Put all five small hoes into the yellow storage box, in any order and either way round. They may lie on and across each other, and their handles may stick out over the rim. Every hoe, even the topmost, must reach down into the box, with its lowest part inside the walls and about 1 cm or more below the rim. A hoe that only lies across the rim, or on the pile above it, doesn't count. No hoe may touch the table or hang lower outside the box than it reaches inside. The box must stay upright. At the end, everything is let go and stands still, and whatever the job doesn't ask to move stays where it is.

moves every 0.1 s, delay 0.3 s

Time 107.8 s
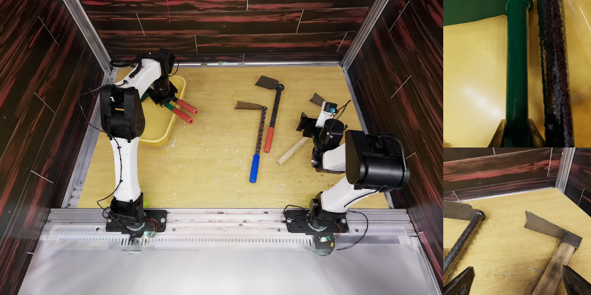C561 R587685387511528595599509486089 L437695411484598514575503566022

L499496504
L500496503
L500496502
L500496502
L500496502
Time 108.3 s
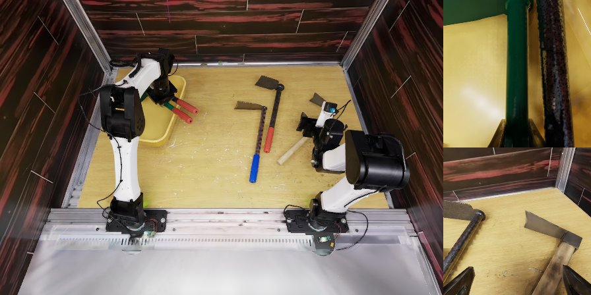C561 R587685387511528595599509486089 L436695412484598514575503566022

L500496502
L500496502
L500496501
L500496501
L500497501
L500497501
L500497501
L500497501
L500498500
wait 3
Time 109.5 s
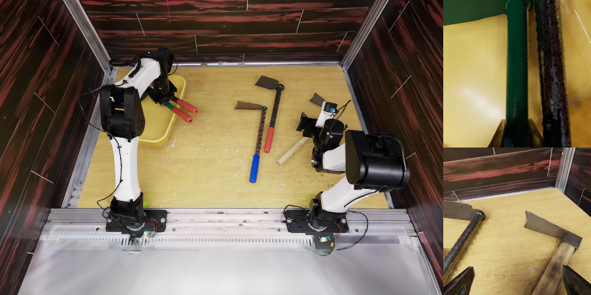C561 R587685387511528595599509486089 L436695413484598515575502566022

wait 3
L500499500501500500514
L500498500501500500508
L500499500501500500506
hold
L501502497
L500503495
L500504495
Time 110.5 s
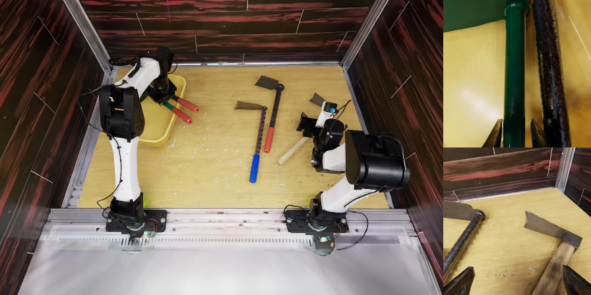C561 R587685387511528595599509486089 L436694414484597517575501566029

R500496493496500500500 L506491490
R499491485492499500500 L512477486
R499490485491499500500 L511473486
R499493480487499499500 L513465485
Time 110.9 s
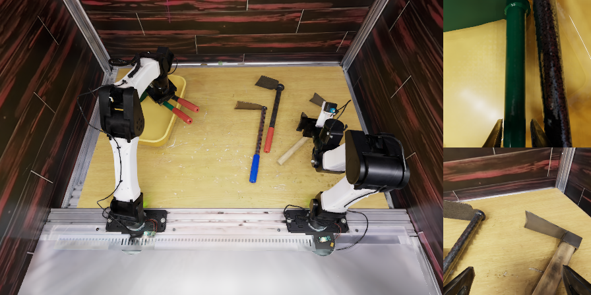C561 R587685387511528595599509486089 L436694413484597517575501566029

R499503476480498499500 L513461486
R499504476480498500500 L510464488
R499499471478498500500 L518467488500501501500
R497501466474498500500 L525471488501503501500
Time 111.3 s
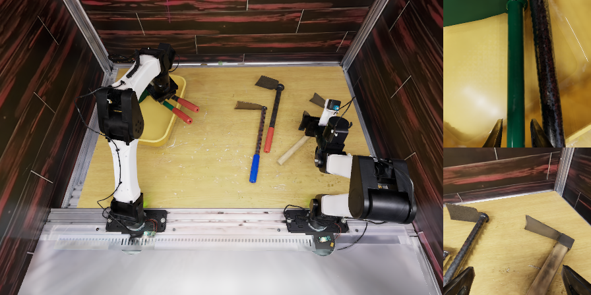C561 R587678383511532594599508486089 L439687410484597517576501565029

R497500460471497500500 L534478490503506502500
R497498457470497500500 L540483493505509502500
R497501454468497500500 L541487496507510503500
R495502451467497500500 L541490499509510503500
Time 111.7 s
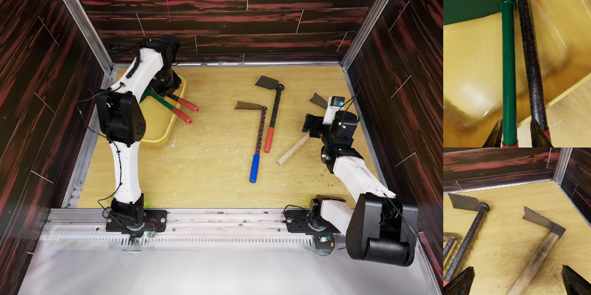C561 R586674378510543590599506486089 L444678408484597519577500564029

R495501450468497500500 L541494502510510503500
R495498450470497500500 L541496503510510503500
R497499455474498500500 L541497505510510503500
R498500461478498500500 L541497505511510503500
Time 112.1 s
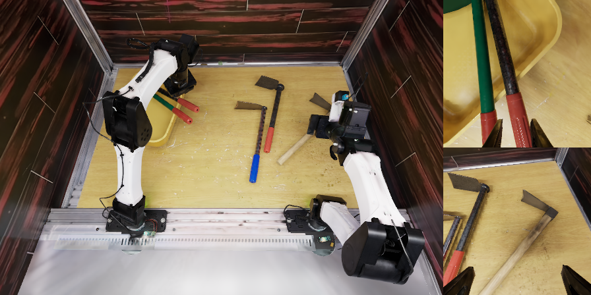C561 R586667369509561579599503487089 L458673405486595526584498554029

R499505471484499500500 L542500505511510503500
R499505480489499500500 L542502504511511503500
R499505487493499500500 L543504504510511503500
R500501492496499500500 L543505505510511503500
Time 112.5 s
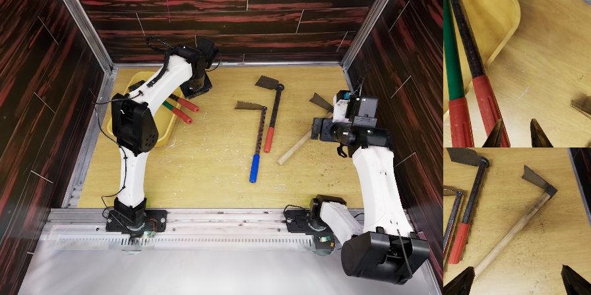C561 R584663358506577563599500490089 L474671404488592538591494541029

R501499495 L544508505510511503500
R501498496 L545513505510511503500
R500498498 L545519505509511504505
R500499499 L545524505508511505505
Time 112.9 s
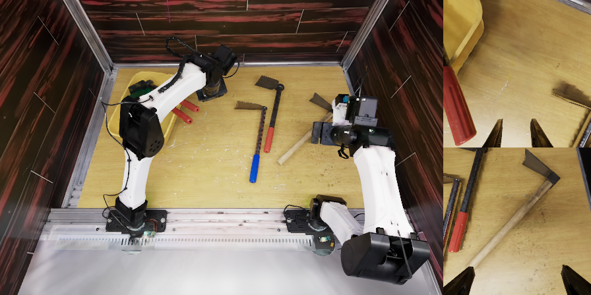C561 R584665354506581558600500490089 L488670402493588548595492529029

R500499499 L546528505508511506505
R500500500 L546529505508511506500
L547527505509511505500
L547524505509511504500
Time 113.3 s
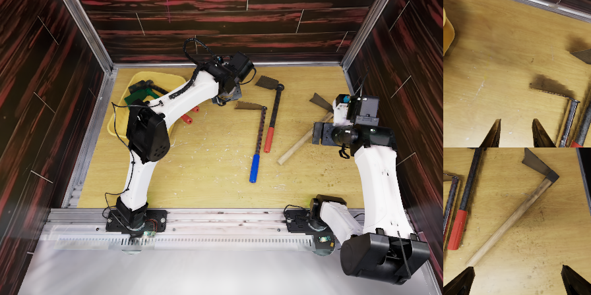C561 R584664353506582557600499490089 L502671400499582557598490516033

L548523505510511503505
L549522506510511503505
L550520506510511502505
L551519506511511502500
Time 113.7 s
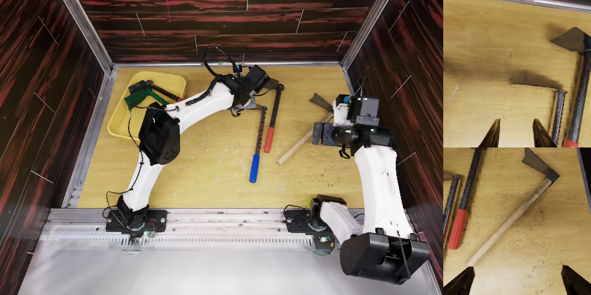C561 R584664353506582557600500491089 L516676398503578562600493503035

L550520505511511502500
L548520504510511503500
L536518505508508502500
L532517505507506502505
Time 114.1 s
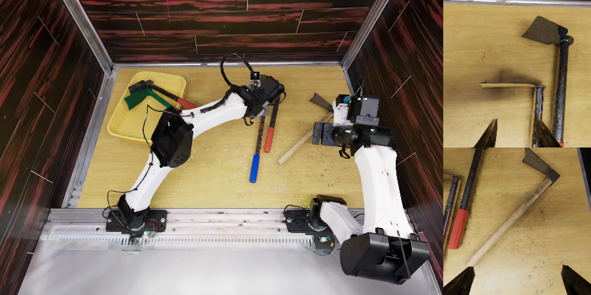C561 R584664353506582557600500491089 L530681397510573568599495491040

L528516505507505502505
L528516505506505501500
L526518503505505502500
L523518502504505502500
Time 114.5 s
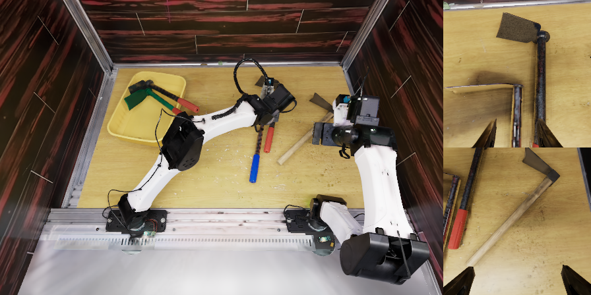C561 R584664353506582557600500491089 L539684396515569570598497482042

L520517503504504501500
L517517503504503501500
L516516503504503501500
L517516503503503501500
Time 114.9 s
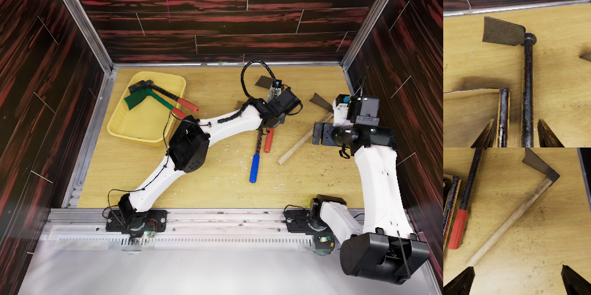C561 R584664353506582557600500491089 L546685396518566573597498477044

L517517503503503501500
L515516503503502501500
L511517502
L509516503
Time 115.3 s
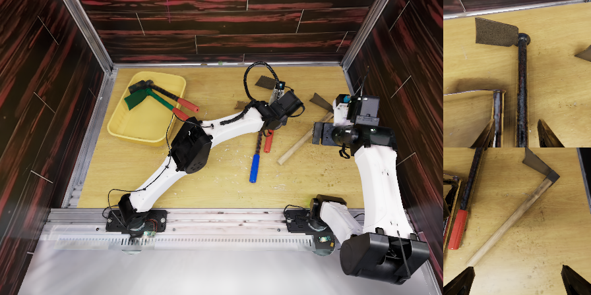C561 R584664353506582557600500491089 L548686395520565574597499475044

L508515503
L508514504
L506514502
L504509500
